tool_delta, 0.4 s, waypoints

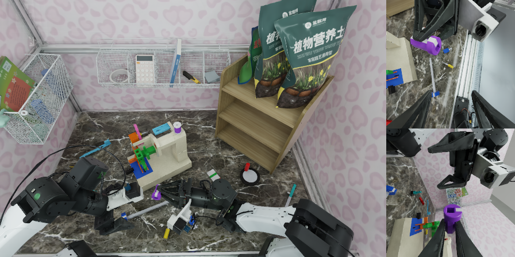R -104 640 288, -99 -9 14, 11 -98 14, 18. L -190 644 221, 58 81 6, 22 -9 -97, 69. Camera 879, -1 77 64, 100 1 0

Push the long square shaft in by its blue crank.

R433500468502472503482 L413444547515489497494
